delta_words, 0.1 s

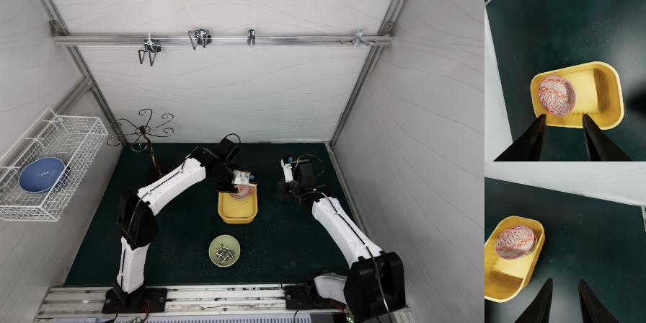R 171 705 492, -17 72 67, 97 0 24, 37. L -15 716 496, 40 89 22, -16 30 -94, 49. Camera 883, 1 76 65, 100 -1 0

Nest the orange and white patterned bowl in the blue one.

R right 0 tipaway 0 open 1 L up 4 tipaway 0 open 1
